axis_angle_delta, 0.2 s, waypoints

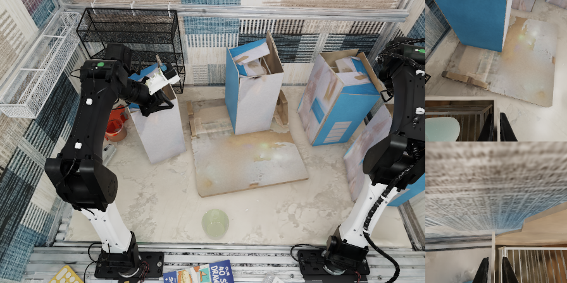R 357 -549 286, -7 -76 -65, -100 9 -1, 14. L 394 179 282, 28 -62 -73, -91 -41 0, 8. Camera -138 40 861, 56 1 -83, -1 -100 -2

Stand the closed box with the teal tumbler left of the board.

right position: 0.0 -0.1 -0.1; rotation: -0.98 0.16 0.08 0.3; gripper: 0.0
left position: -1.0 0.3 1.3; rotation: -0.28 0.06 -0.96 1.2; gripper: 2.6
